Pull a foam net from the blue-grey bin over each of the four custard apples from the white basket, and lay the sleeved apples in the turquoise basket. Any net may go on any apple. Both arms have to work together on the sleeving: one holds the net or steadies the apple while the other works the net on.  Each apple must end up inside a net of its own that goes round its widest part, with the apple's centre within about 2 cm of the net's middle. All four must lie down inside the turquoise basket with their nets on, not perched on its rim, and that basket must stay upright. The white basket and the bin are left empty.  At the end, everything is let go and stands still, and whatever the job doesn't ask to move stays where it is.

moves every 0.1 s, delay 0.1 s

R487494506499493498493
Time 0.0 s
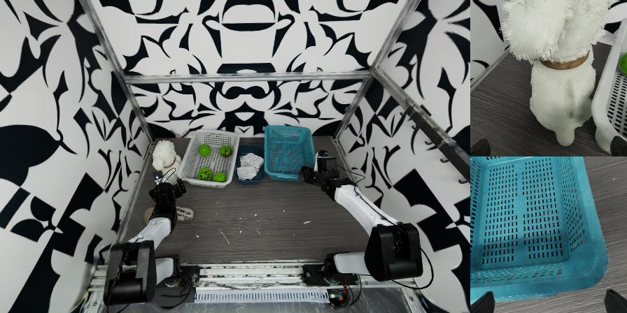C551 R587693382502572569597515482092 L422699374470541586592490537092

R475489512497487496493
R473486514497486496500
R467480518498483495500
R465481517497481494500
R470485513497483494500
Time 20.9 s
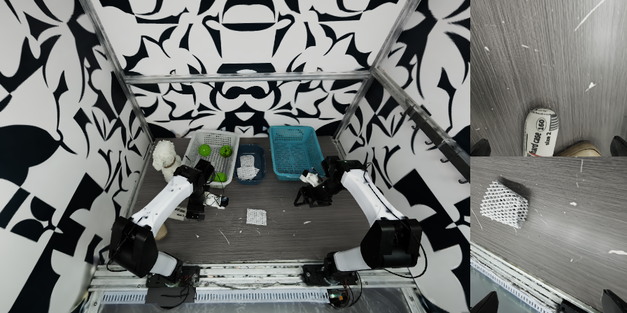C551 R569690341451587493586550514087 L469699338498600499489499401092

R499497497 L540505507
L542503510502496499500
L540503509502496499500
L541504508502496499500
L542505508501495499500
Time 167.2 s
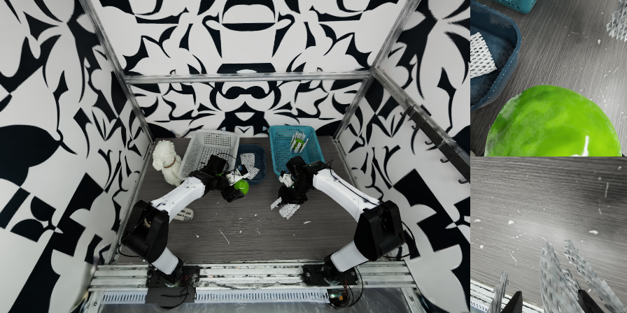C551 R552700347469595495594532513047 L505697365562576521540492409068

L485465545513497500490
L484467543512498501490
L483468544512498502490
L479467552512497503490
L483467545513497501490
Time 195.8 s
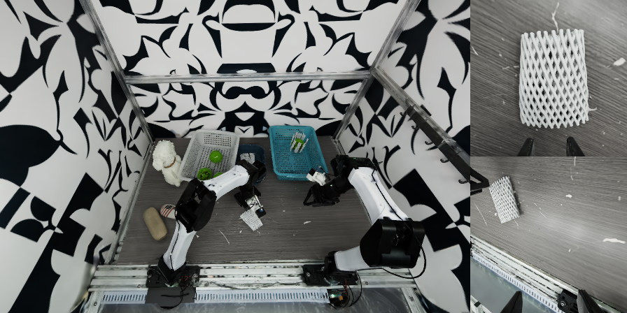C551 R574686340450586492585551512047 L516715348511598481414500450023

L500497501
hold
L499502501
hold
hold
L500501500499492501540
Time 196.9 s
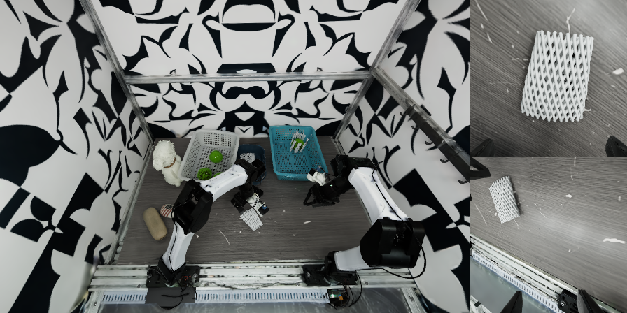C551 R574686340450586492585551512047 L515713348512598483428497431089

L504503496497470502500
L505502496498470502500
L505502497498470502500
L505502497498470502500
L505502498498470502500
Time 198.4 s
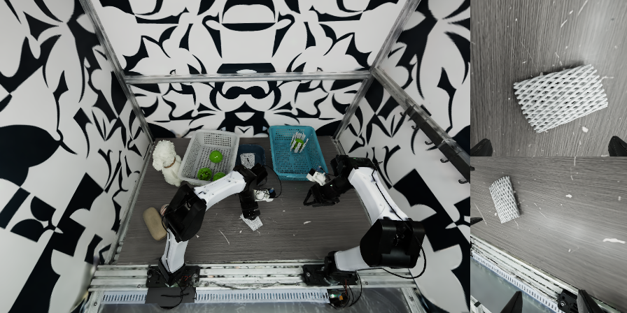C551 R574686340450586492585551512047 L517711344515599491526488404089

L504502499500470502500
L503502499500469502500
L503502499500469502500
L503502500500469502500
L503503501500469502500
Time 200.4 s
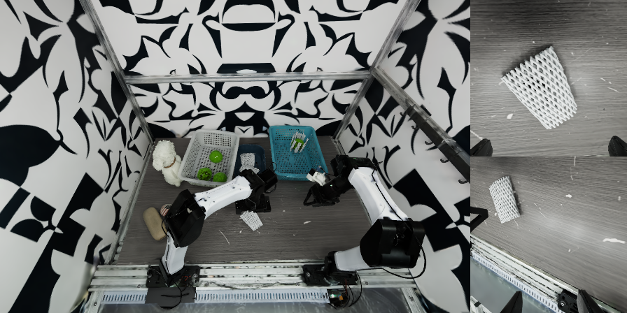C551 R574686340450586492585551512047 L519706340508600499599492512089

L501510500498469506500
L500511500498469506500
L499511499498470507500
L499511500498478506500
L499512501499486506500
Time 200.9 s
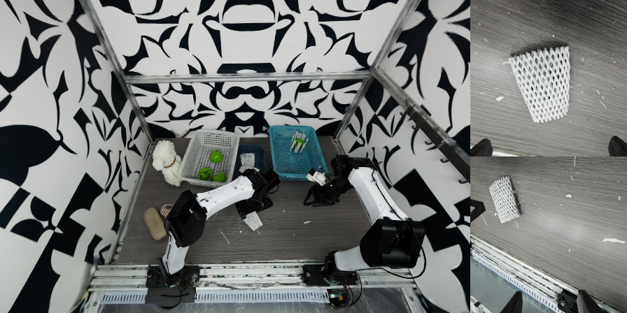C551 R574686340450586492585551512047 L520705339506600499589495546089

L498513501499492505500
L499513502500496505500
L499512502500498504500
L500512502500499504500
L500511502500499504500
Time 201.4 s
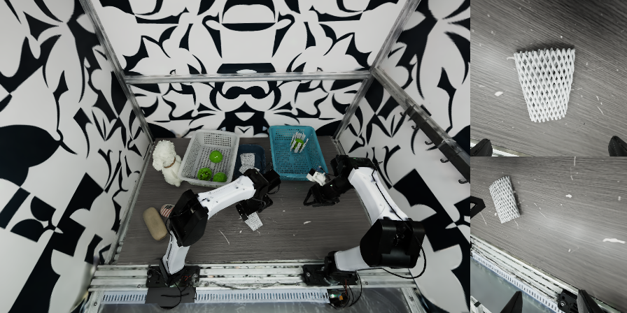C551 R574686340450586492585551512047 L520706339504600498586498551089

L500506501
L500502501
hold
hold
hold
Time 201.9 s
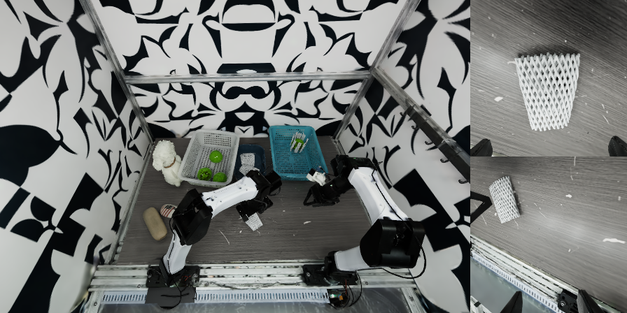C551 R574686340450586492585551512047 L520708339501600499586500551089

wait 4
L499514500500499499491
L498527501500499499491
L498530500500498499495
L499530501
L502527503
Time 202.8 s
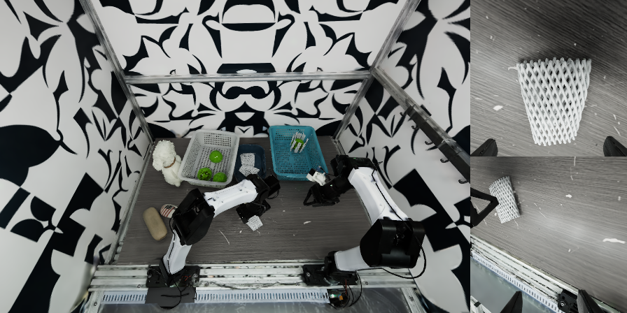C551 R574686340450586492585551512047 L519715338500600498586501551081

L501528503
L501524502
L501522501
L500521501
L499521500
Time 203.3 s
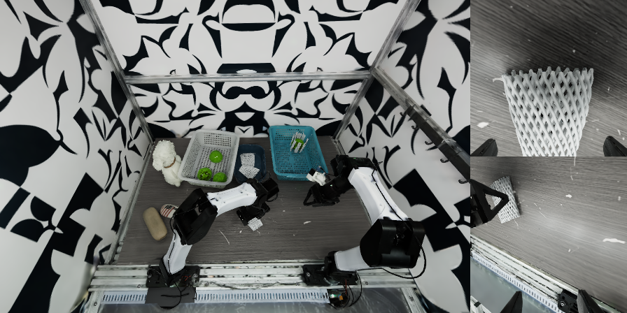C551 R574686340450586492585551512047 L520720339502600500586498552081

L498521499
L498520498
L497520498
L497519499
L497516498
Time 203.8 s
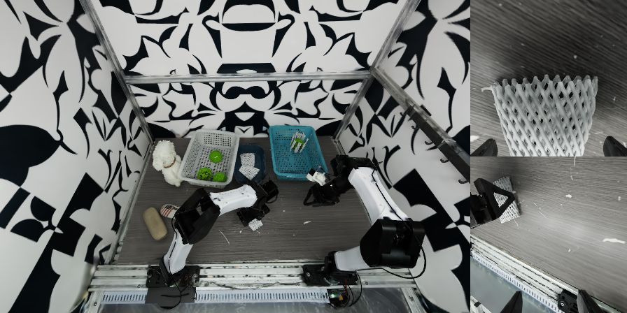C551 R574686340450586492585551512047 L520724339503600500586498552081

L497513498
L496511498
L496511498497499502500
L495511497497499502500
L496509496498499501500
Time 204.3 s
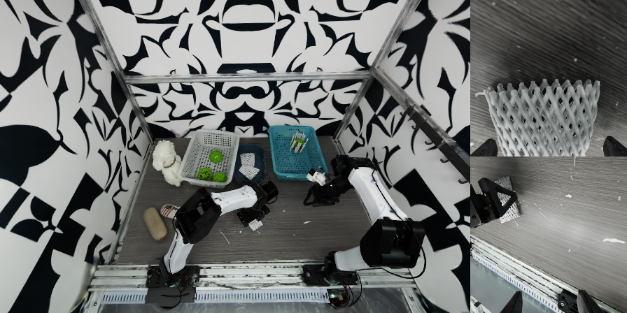C551 R574686340450586492585551512047 L519727339501600499586499552081

L497505497
hold
L503498501
L502497501
L501497501
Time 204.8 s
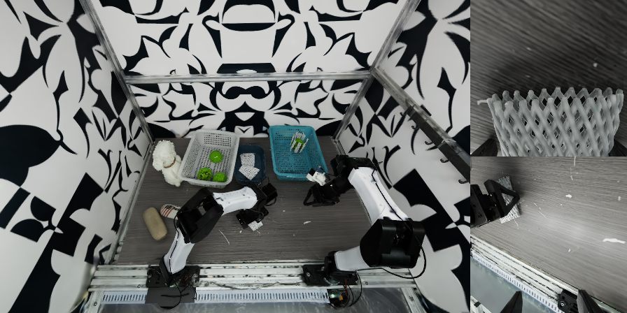C551 R574686340450586492585551512047 L519728338501600498585500552081

L501497501
L501497501
L501497501
L500497502
L500498501
L501498501
R500500500500500500460 L501498501500500500460
R500500500500500500460 L501498501500500500460
R500500500500500500471 L501498501500500500479
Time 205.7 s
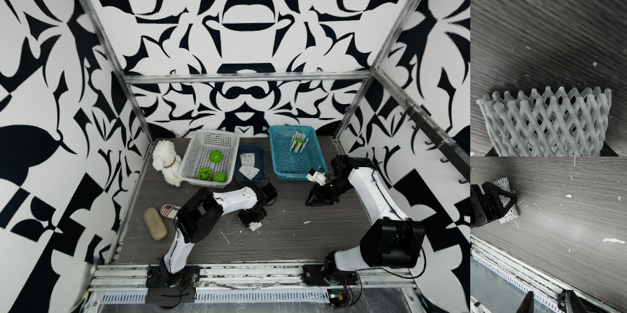C551 R574686340450586492585551512003 L519728338501600498585500552042

R500500500500500500493 L501498501
hold
hold
hold
L498501499
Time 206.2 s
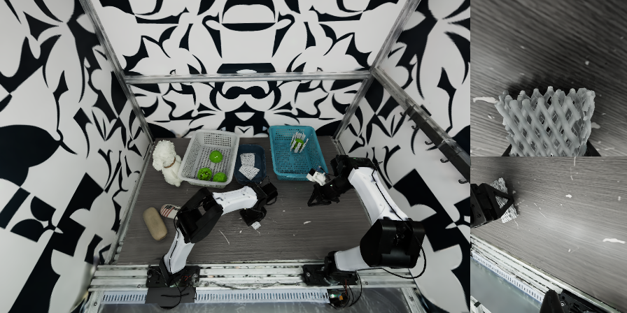C551 R574686340450586492585551512000 L519728339502600499585499552042

hold
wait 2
L499486500501501500500
L500471500
L500465500502502499500
L502462501507508496500
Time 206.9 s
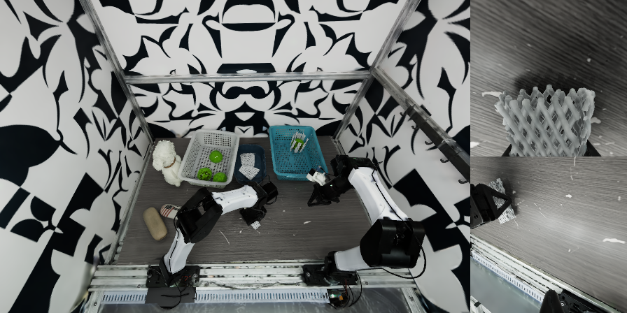C551 R574686340450586492585551512000 L520722339502600499585499552042

L501465500512513495500
L502476501516518494500
L502487502519520494500
L507495502520522494500
L511496506522523493500
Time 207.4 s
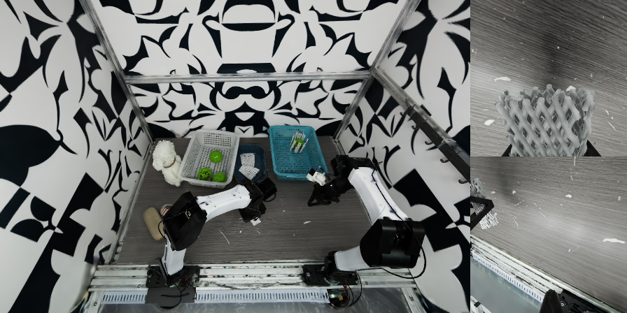C551 R574686340450586492585551512000 L519715338510599511592487537042

L515493509523523491500
L515490511524523490500
L517488511525523489500
L518488511525523488500
L519487511526523488500
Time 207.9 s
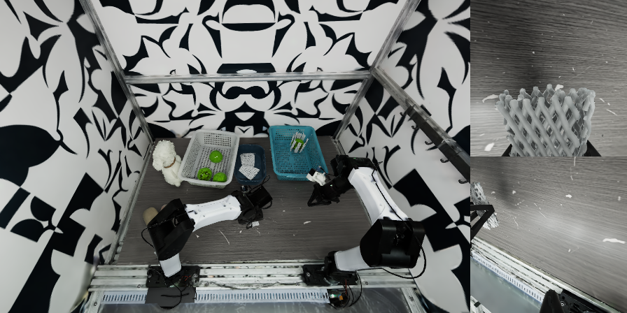C551 R574686340450586492585551512000 L520715339525593527596473506042

L520486511526523488500
L521484510526523488500
L522482510526523487500
L522481509526523487500
L522480509526523486500
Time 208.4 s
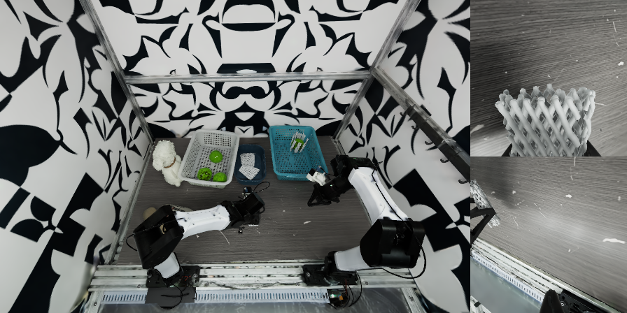C551 R574686340450586492585551512000 L522714340542582539591466475042

L522479508526524485500
L523478507525524485500
L523476507526524484500
L522474508526524484500
L521472506526524483500
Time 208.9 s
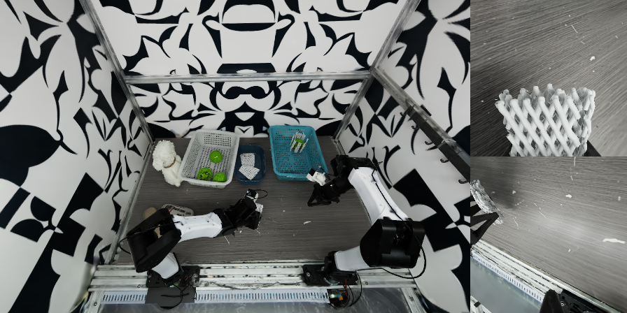C551 R574686340450586492585551512000 L525714341560569541576466445042

L521470506526525483500
L521470504527525483500
L521472503527525483500
L520477500526525484500
L518479499526525485500
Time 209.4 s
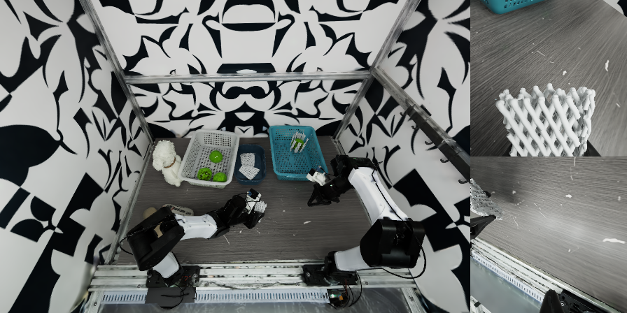C551 R574686340450586492585551512000 L529710343577552537557471423042

L517478497526525485500
L516476496527526485500
L515476495527526485500
L513477494527526485500
R485497502 L512484493524523486500
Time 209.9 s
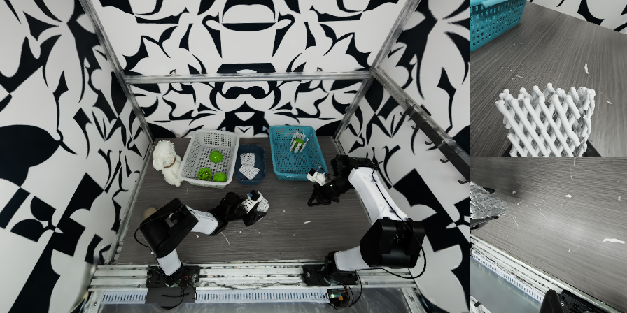C551 R574686340450586492585551512000 L532709345590536525533483407042

R471494505 L511489492522519487500
R466493506 L510489493519515488500
R464490510 L509491494516511489500
R465489512502504500500 L507493496513508491500
R465489512501504500500 L506496498511505492500
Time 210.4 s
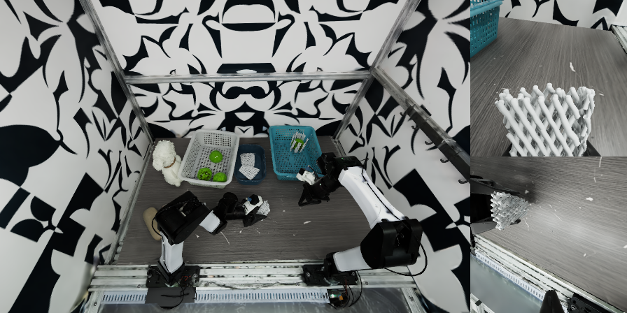C551 R561684341451587490585550515000 L534712343595528515518492402042

R477492511501504500500 L504493498510504493500
R482496511500505500500 L504493499509503493500
R484499511499504499500 L504493499509503493500
R483499510499503499500 L503496499508503494500
R484498510 L503496499507503495500
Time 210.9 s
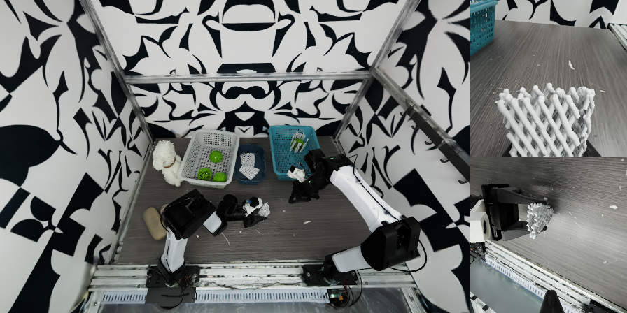C551 R553682342451587491586550514000 L535716343595526514516493402042

R488498509 L503494499507503494500
R490499509 L503493499508503494500
R490499509 L503493499507502494500
R490500509 L503492499507502495500
R490500509 L503492499507502495500
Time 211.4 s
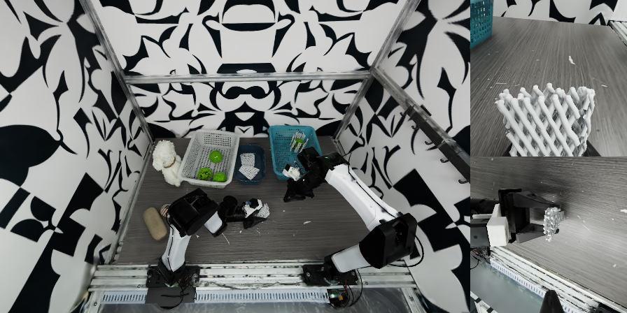C551 R548681342451587491586549512000 L535718343596526514516494401042

R492500508 L503492499507502495500
R495501508 L503493499507502495500
R497501507 L503491499507502495500
R498501507 L503490499507502495500
R498501507 L503490499507502495500
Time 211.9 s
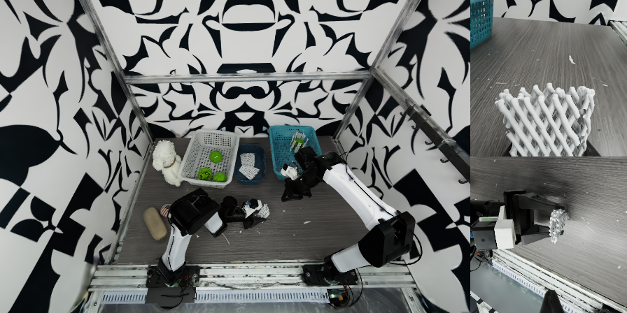C551 R547681343451587491586549512000 L535718343596526514516494401042

R498501507 L503490499507502495500
R498501506 L502491499506502496500
R499501504 L502491499505502496500
L501493499503501497500
L501496499
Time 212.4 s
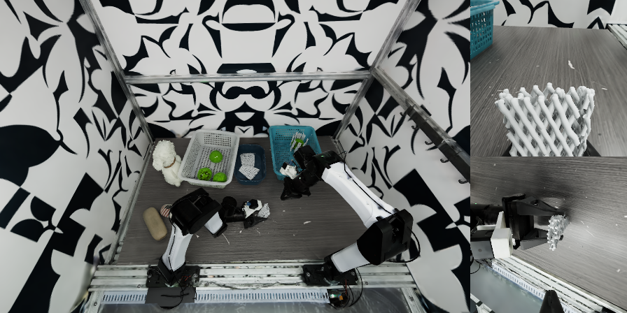C551 R547681344452587492586549512000 L535716343597521514514499401042

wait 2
L500502499
L500503499
L500503499
L500503499
hold
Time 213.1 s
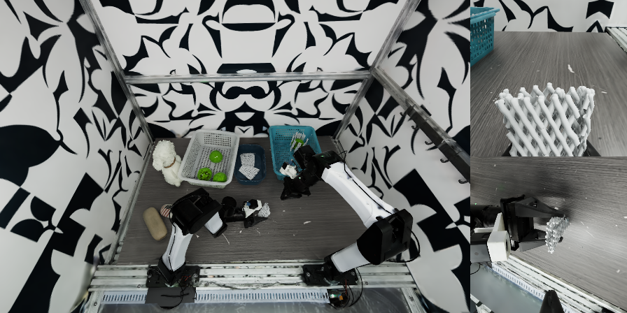C551 R547681345452587492586549512000 L535715343597520514514500401042

hold
R494506499
R487512498
R488512498
R489516497
R491516498
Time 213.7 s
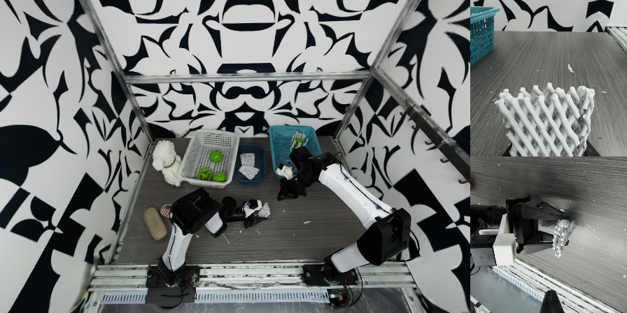C551 R543682344451587493586549514000 L535715343597520514514500401042

R490518497
R493515497
R495514498
R496512499
R495513497
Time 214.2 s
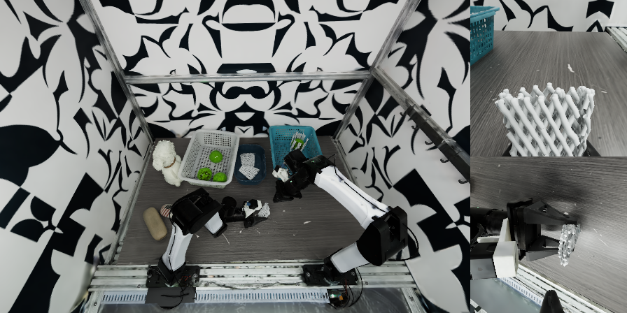C551 R539685344451587493586549513000 L535715343597520514514499401042

R495514497
R495514496
R496514497
R498512497
R500510498
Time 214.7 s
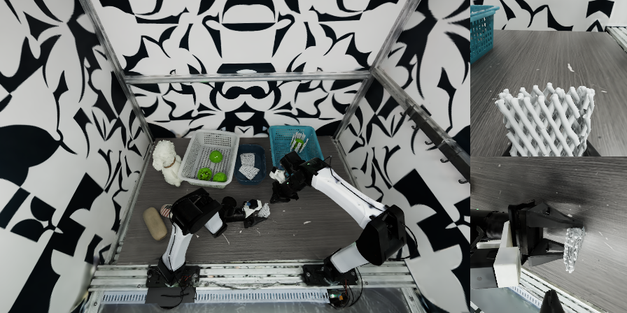C551 R536688344451587493586549513000 L535716343597520514514499401042

R502508498
R502508497
R502508497
R502508497
R502507497
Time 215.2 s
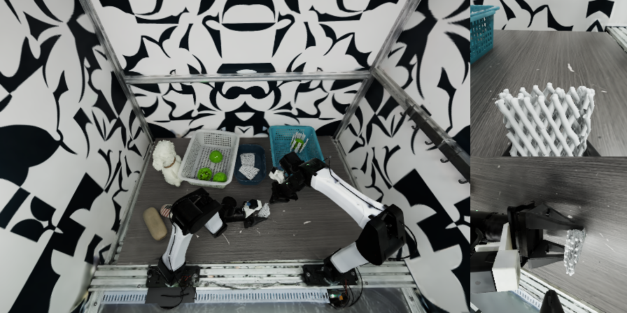C551 R536689344451587493586549512000 L535716343597520514514499401042

R502504498
R501502499
hold
hold
L499502500500500500511
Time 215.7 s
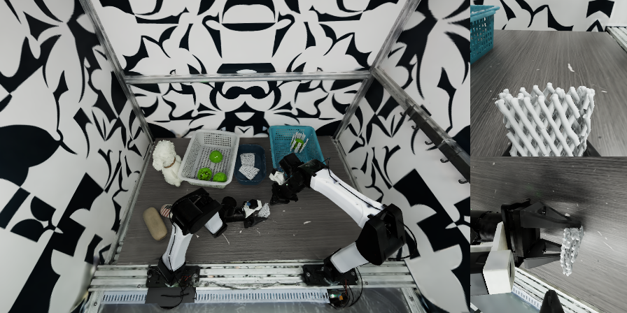C551 R537690343452587492587549512000 L535716343597520514514499401042

L500505500500500500511
R501506501500500502500 L500506500500501500507
R502513503500499503500 L501505500
R502511503 L502499501
R500508505501499504500 L505496501503501498500
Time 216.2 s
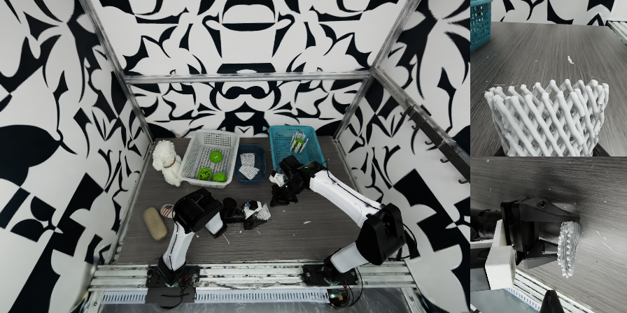C551 R538694343452587491587548511000 L535720342596523513514497401052

R499506507502499506500 L506493502503501498500
R500508505501498506500 L508493502503501497500
R499505504501498505500 L507493504503500497500
R498503505501498505500 L506493504503500497500
R498503504501498505500 L505492503503500497500
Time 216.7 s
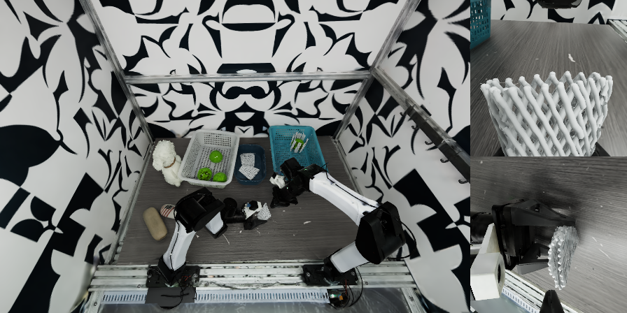C551 R538697344450586492585551512000 L535721343596523514515497401052

R499505504500498505500 L505490502503500497500
R500506503500498505500 L505490502503500497500
R499505504500498505500 L505490502503501497500
R499502503501499504500 L505491502503501497500
R498499502501499504500 L504493502503501498500
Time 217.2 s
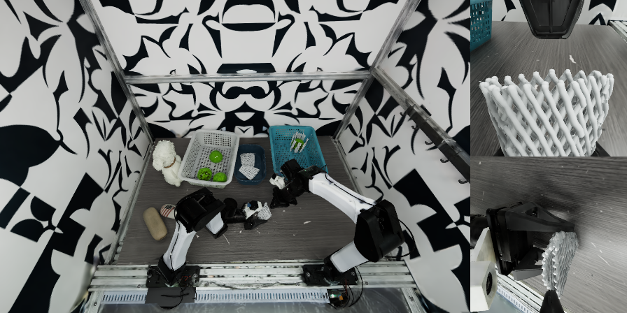C551 R538700344448585491584552512000 L536719344597522514515498401052

R499497501501499503500 L502496500
R499496501500499503500
R499496501500499503500
R499496501500499503500
R499496501
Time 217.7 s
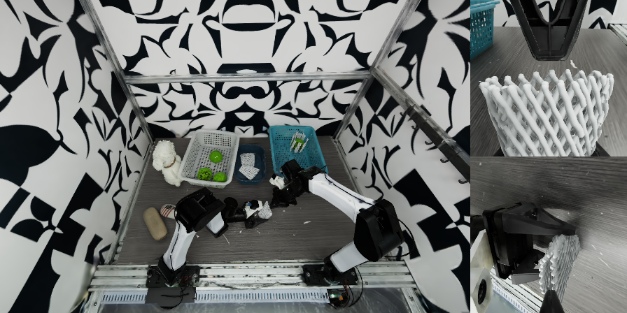C551 R538700345447584491583554512000 L536718344597521514515499401052

R499497501
R499497501
R499498501
R500498501
hold
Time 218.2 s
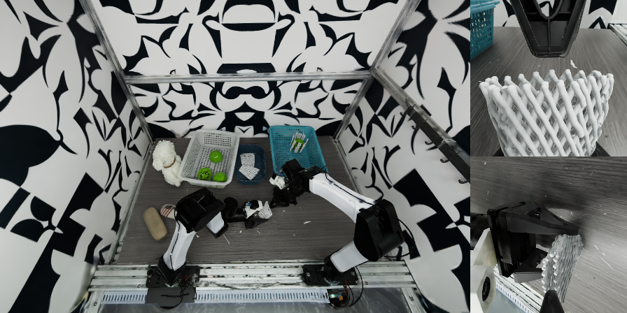C551 R538700345446584491583555513000 L536718344597521514515499401052

hold
hold
hold
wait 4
R497502500500497499500
R494503499500495498500
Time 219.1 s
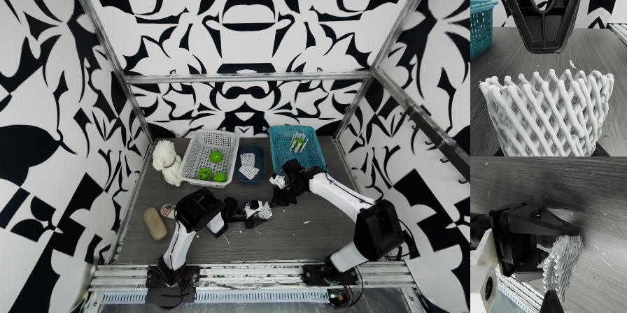C551 R538699345446584490583555513000 L537718344597521514514499401052

R494503499500495498500
R496504498500496497500
R497504496501497496500
R498505496501498496500
R499506497501499495500
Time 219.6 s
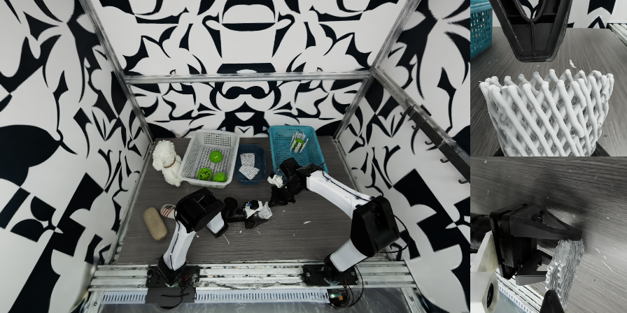C551 R537700345447584488583554516000 L536719344597521514514499401052

R500507498501499495500
R500507498501499494500
R501507499501500494500
R501506499501500494500
R501506499501501494500
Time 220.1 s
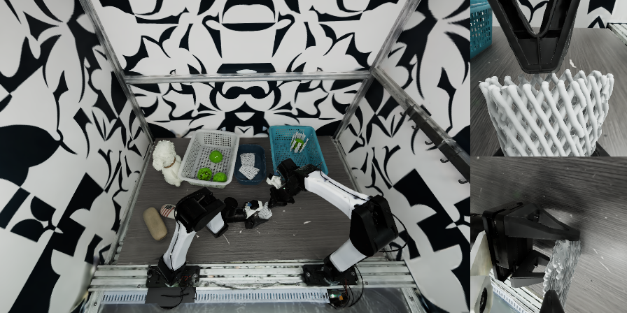C551 R537701345451586489585550517000 L536719344597521514514499401052

R500507499501501494500
R500506499501501495500
R500505499501501496500
R500504500
R500504500
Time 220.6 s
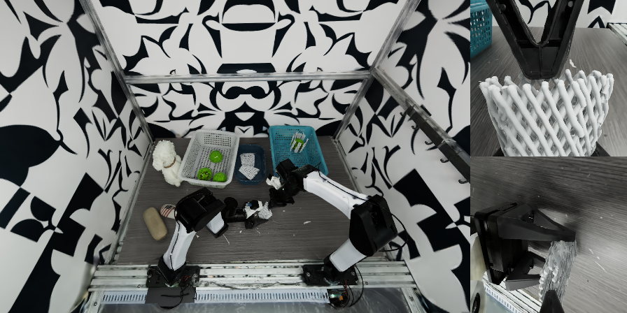C551 R537702345454588489586547518000 L536719344597521514514499401052

R499503499
R499503499
R499503500
R500502500
R501502500
